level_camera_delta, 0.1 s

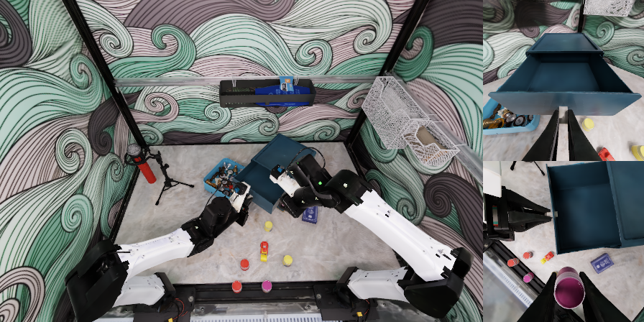R 133 614 356, -34 87 36, 73 0 69, 33. L 16 680 408, 61 31 73, 77 0 -64, 13. Camera 871, -1 76 65, 100 1 0

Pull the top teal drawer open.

R500500500500500500467 L486504482498500502487
